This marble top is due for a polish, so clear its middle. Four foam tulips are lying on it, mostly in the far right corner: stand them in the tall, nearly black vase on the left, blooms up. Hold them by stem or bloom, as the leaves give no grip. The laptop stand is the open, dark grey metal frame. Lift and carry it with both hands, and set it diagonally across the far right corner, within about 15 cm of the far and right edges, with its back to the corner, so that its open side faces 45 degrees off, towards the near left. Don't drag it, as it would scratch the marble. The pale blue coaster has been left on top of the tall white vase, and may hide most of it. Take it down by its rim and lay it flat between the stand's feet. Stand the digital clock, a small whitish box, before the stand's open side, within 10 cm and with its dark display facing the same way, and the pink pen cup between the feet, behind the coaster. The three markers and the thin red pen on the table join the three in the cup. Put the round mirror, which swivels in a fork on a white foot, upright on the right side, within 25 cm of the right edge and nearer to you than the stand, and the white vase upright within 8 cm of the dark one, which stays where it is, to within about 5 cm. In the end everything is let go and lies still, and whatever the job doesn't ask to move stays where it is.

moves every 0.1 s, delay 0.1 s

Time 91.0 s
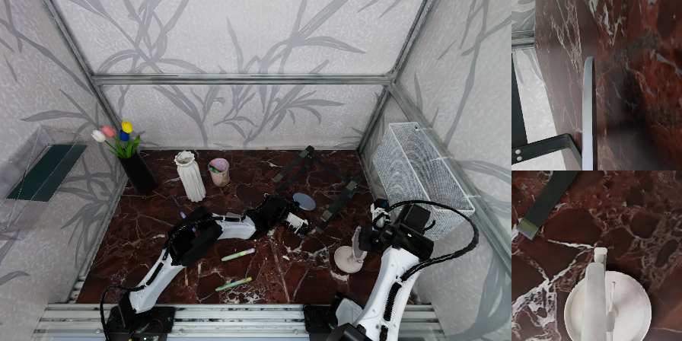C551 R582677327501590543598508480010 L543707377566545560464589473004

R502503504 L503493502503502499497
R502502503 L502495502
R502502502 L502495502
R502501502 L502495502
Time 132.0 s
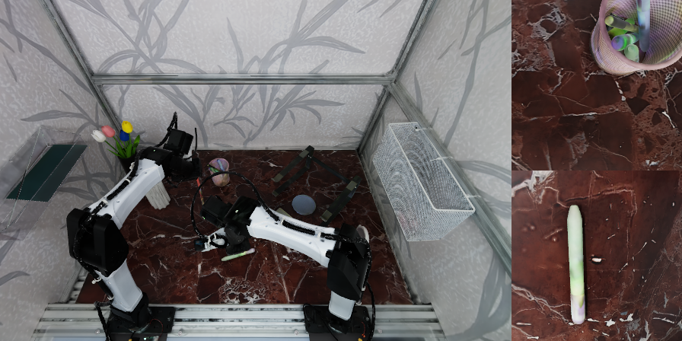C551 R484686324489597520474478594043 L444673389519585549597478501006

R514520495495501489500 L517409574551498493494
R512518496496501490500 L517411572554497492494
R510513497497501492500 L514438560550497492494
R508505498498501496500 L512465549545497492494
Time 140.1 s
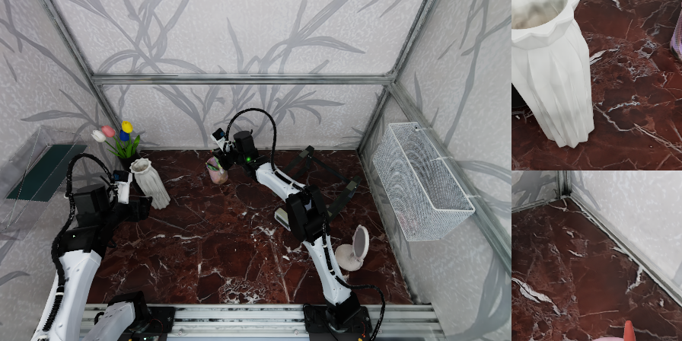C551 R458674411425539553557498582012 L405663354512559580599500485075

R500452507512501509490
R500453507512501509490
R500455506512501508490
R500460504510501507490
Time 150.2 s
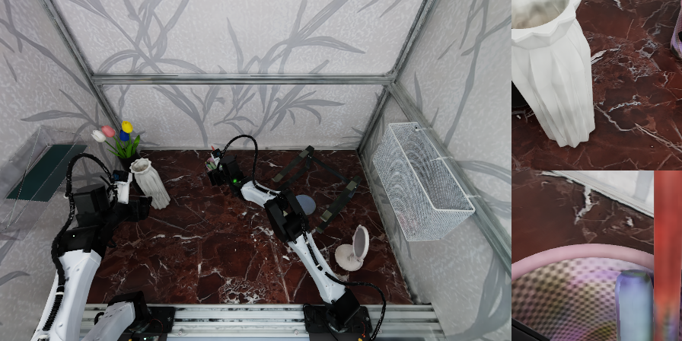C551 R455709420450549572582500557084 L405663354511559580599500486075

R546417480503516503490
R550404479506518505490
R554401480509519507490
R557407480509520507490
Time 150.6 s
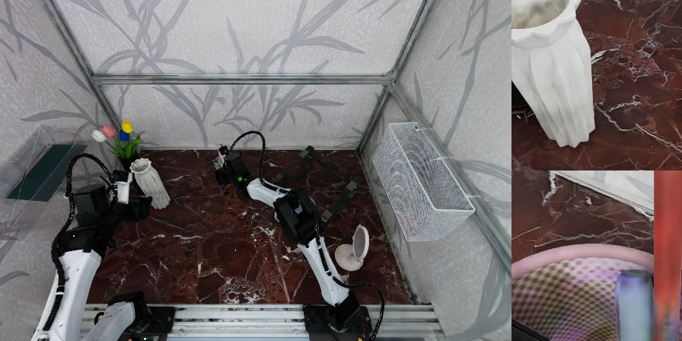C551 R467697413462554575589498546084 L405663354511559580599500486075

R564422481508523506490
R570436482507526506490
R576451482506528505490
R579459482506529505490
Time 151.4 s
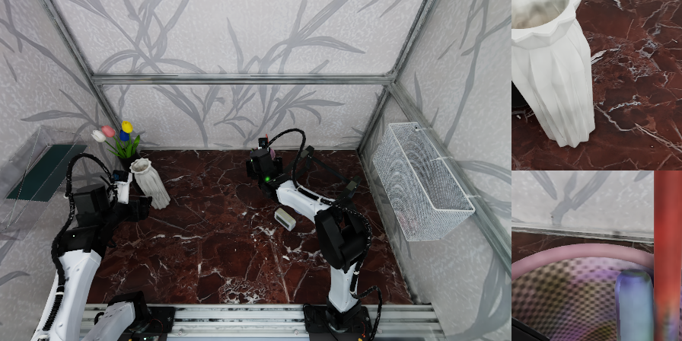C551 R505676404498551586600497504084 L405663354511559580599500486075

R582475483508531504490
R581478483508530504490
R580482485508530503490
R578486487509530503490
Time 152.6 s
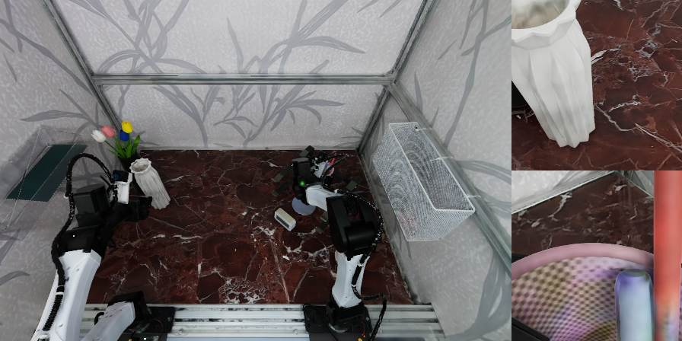C551 R566698406558550564576496435084 L405663354511559580599500486075

R506505499507505500490
R504494499508504500490
R503491498507504499490
R503492497506504499490
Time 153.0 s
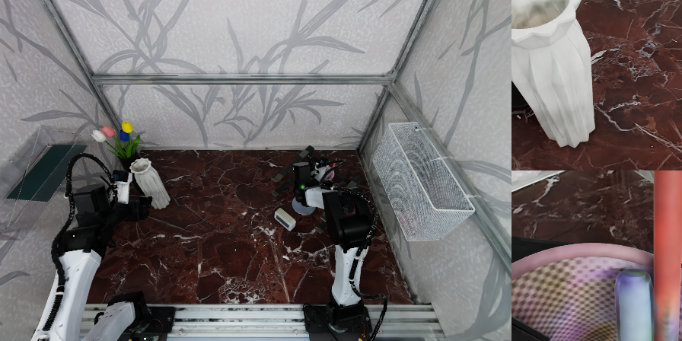C551 R568704407559550563574497433084 L405663354511559580599500486075

R504493496505504499490
R504494495504504499490
R504494496504503499490
R502494498503502499490
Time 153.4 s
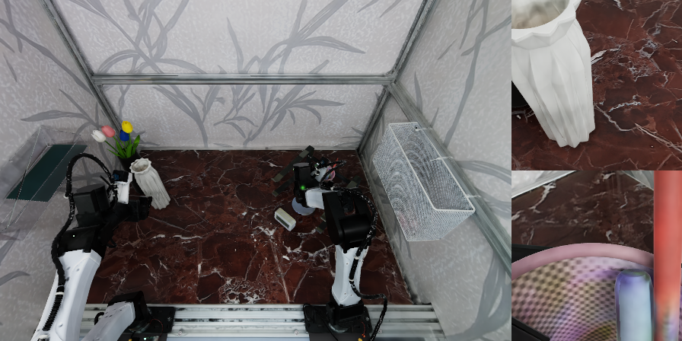C551 R569703407561548563573498432084 L405663354511559580599500486075

R501494499
R500494501
R500495500
R500496500
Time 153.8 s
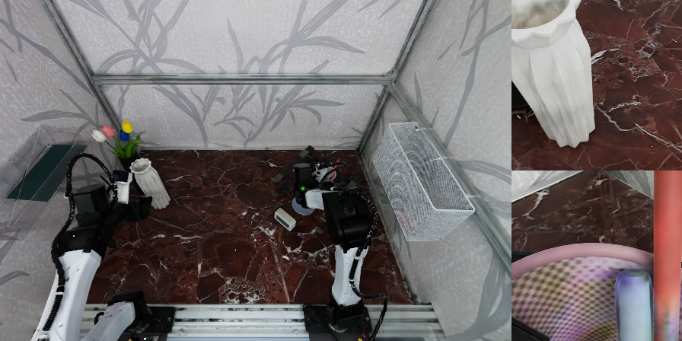C551 R570702406563546563571499430084 L405663354511559580599500486075

R499497500
R499497500
R499497500
R500497500
R500497500
R500497500
R499498500
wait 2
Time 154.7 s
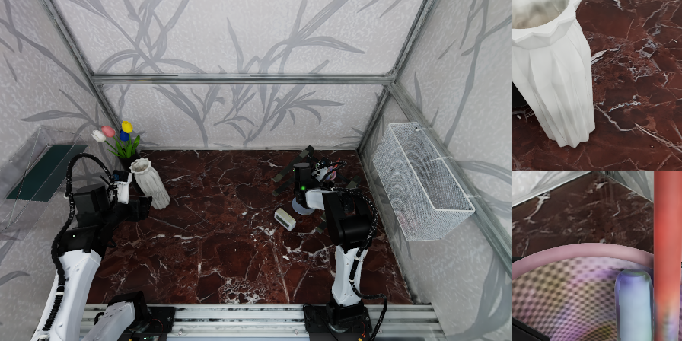C551 R570701406563545563571500430084 L405663354511559580599500486075

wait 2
R500506501500500501490
R499510502501500501490
R499517502
R499523502
R500527501
R500531500498500500490
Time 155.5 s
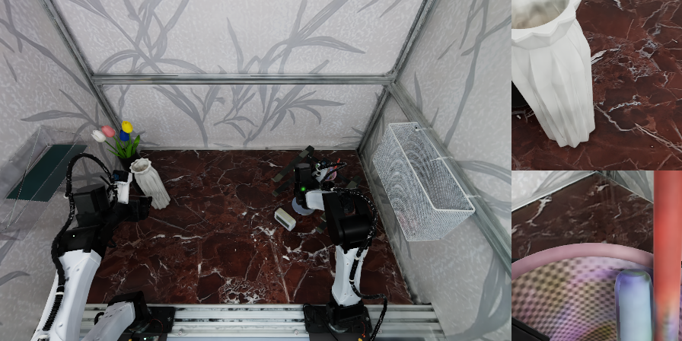C551 R570702406562544564571502430084 L405663354511559580599500486075

R499527500497500500490
R499521501
R499517501498500500514
R499516501498500500505
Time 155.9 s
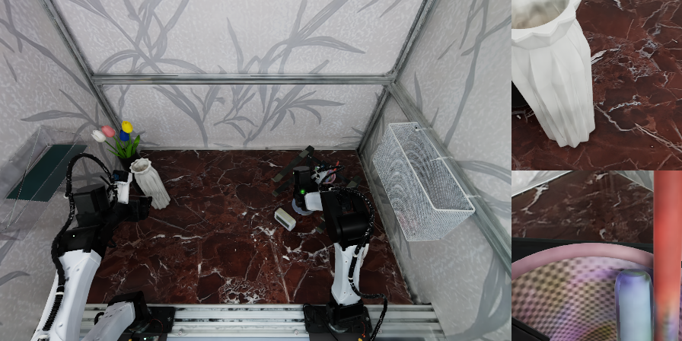C551 R570705406562545564571501430084 L405663354511559580599500486075

R500516501
R500517500
R500517499496500500500
R500514499497500500500
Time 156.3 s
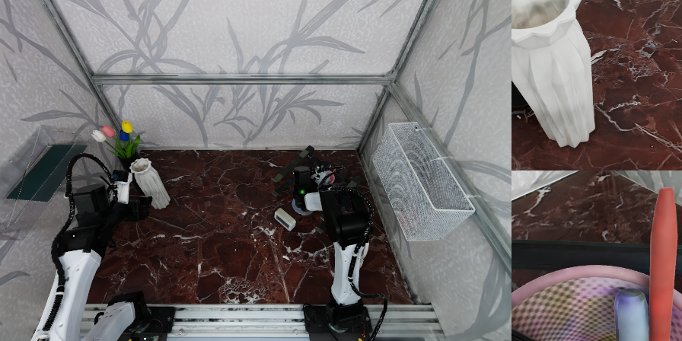C551 R570707406562544564571501430089 L405663354511559580599500486075

R500507500
R500502500499500500505
R500501499499500500505
R498498495
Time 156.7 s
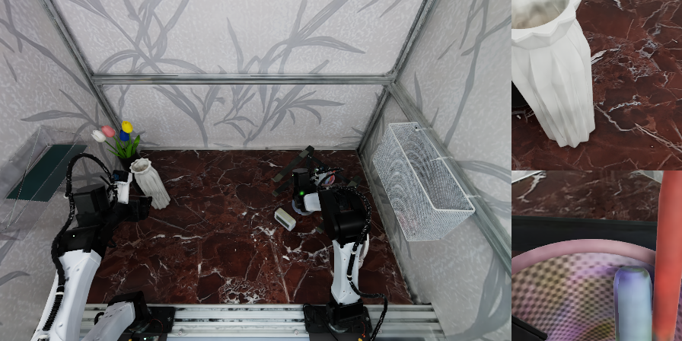C551 R570709406563546563571500430091 L405663354511559580599500486075

R496496490499502500500
R490489480498502500500
R483482470498503499500
R479473462498503499500
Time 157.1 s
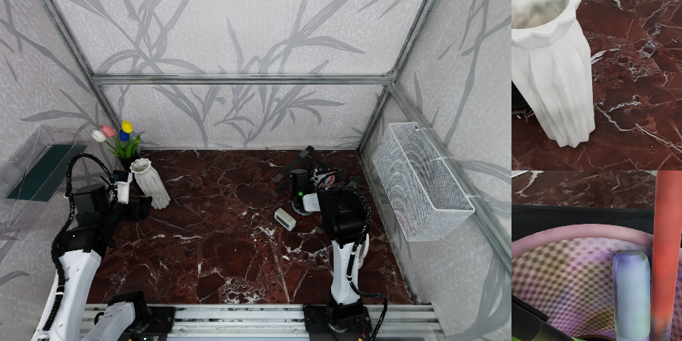C551 R568710404563547562570500429093 L405663354511559580599500486075

R479466460498503498500
R479456457498503498500
R480450453496504497500
R480448456496503497500
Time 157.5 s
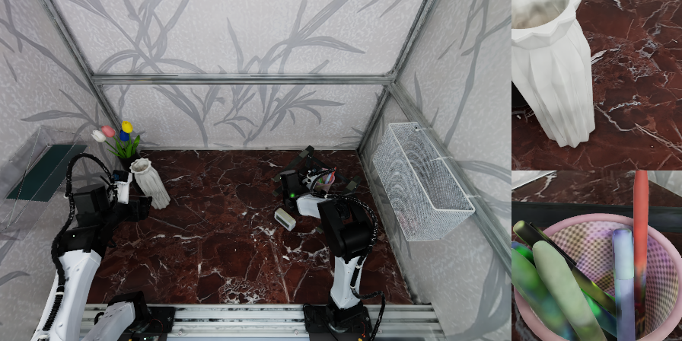C551 R559701396562546563571501429093 L405663354511559580599500486075

R481449461497502497500
R486459474499501498500
R491469482499500498500
R499482488
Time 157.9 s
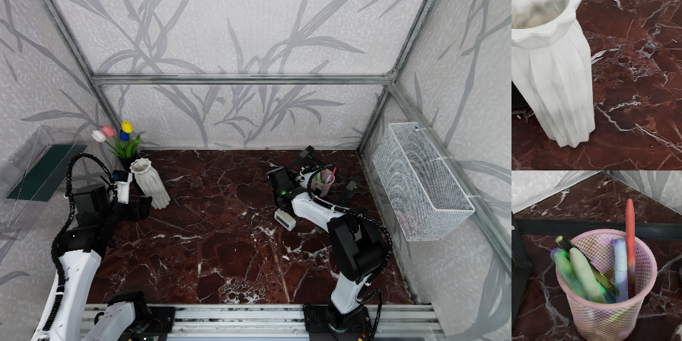C551 R549684387561546564572502430093 L405663354511559580599500486075

R503488491498501498500
R504489492
R503489493
R503488494
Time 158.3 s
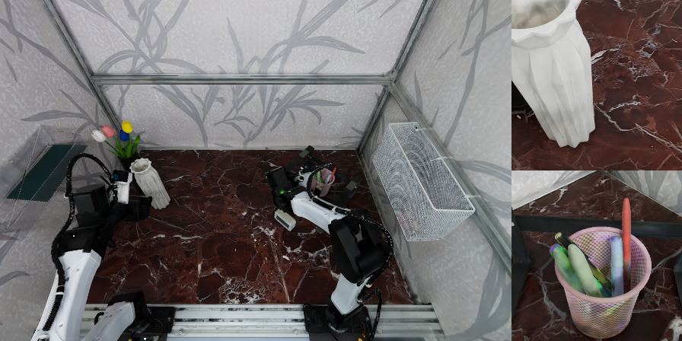C551 R548683386562547563572500430093 L405663354511559580599500486075

R502487495
R502488496
R501491497
R501497498
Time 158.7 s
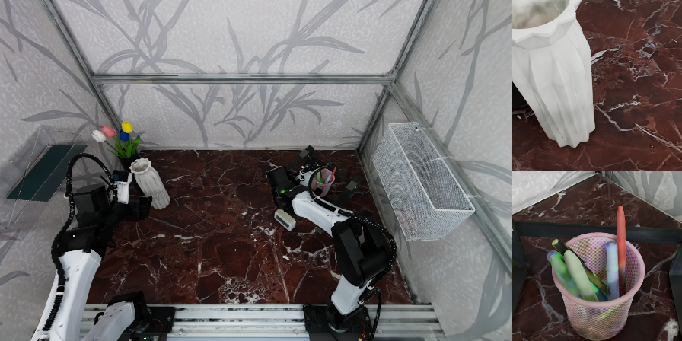C551 R549681385562546563571500430093 L405663354511559580599500486075

hold
R500502500
hold
hold
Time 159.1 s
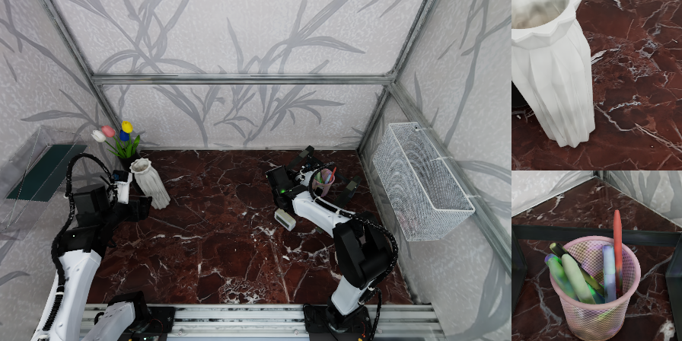C551 R549680384562546563571500430093 L405663354511559580599500486075

hold
hold
hold
hold
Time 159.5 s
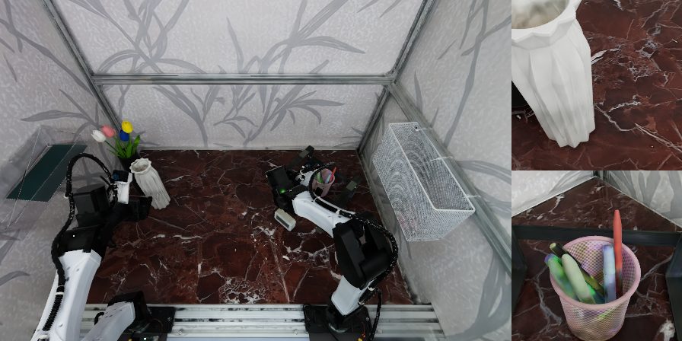C551 R549680384562546563571500430093 L405663354511559580599500486075

hold
hold
hold
hold
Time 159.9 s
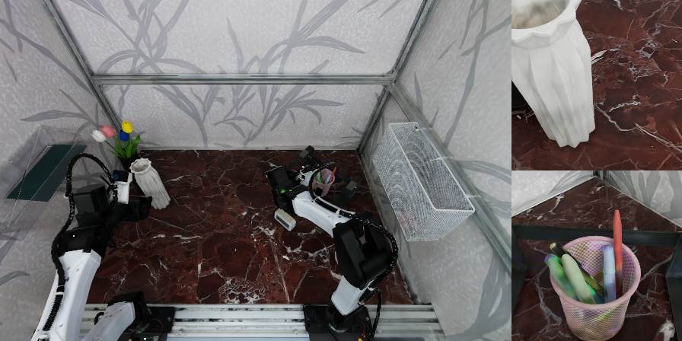C551 R549680384562546563571500430093 L405663354511559580599500486075

hold
hold
hold
hold
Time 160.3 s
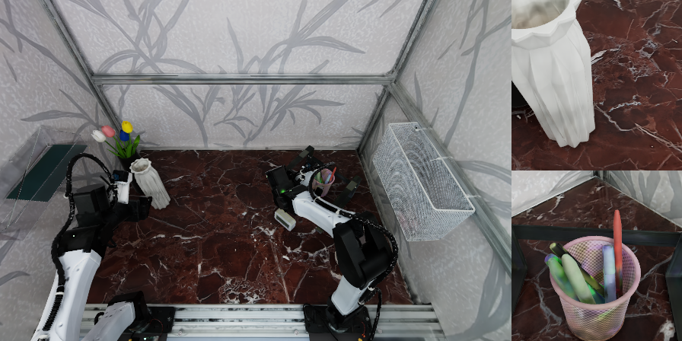C551 R549680384562546563571500430093 L405663354511559580599500486075

done
